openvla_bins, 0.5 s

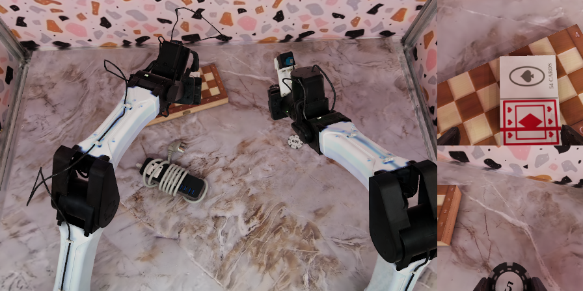R 150 -137 912, -23 -44 87, 95 -27 12, 38. L -106 -149 957, 6 -16 99, 100 7 -5, 85. Camera 877, -1 -42 -91

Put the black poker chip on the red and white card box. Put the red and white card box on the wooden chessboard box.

81 116 130 130 120 114 70 102 146 118 126 127 129 236
